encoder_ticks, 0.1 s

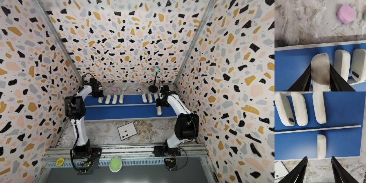R joints 3 92 74 -57 0 6, 340 -290 132, 27 1 -96, -5 -100 -3, 59. L joints 1 125 103 -50 7 1, 495 295 74, 32 -13 -94, -3 -99 12, 36. Camera -139 -40 873, 66 -4 -75, -3 -100 3
2083,3098,2885,1401,2046,2111,59,2061,3475,3219,1482,2126,2055,36

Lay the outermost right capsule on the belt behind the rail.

2086,3104,2871,1408,2062,2110,59,2055,3526,3252,1442,2126,2058,19
